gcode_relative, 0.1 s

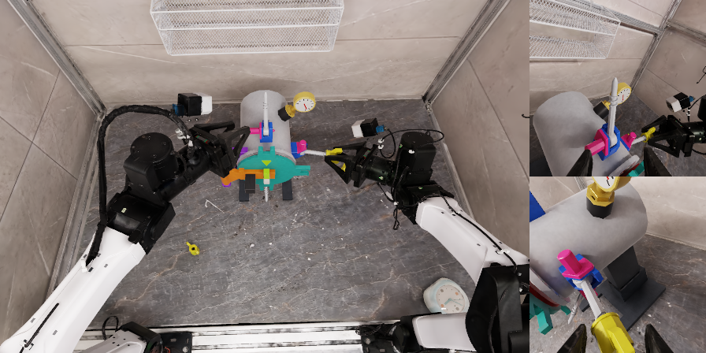R 409 -156 203, 54 79 -29, 72 -61 -31, 46. L 378 72 362, 71 -69 -14, -62 -71 34, 37. Camera 33 30 838, 45 -2 -89, -4 -100 0

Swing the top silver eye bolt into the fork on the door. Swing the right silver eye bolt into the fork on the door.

T1 G91 G1 X0.0 Y0.0 Z0.0 A0.0 B0.0 C0.0 S46.4
T2 G91 G1 X8.4 Y-2.0 Z-2.4 A0.2 B-0.2 C0.1 S38.1
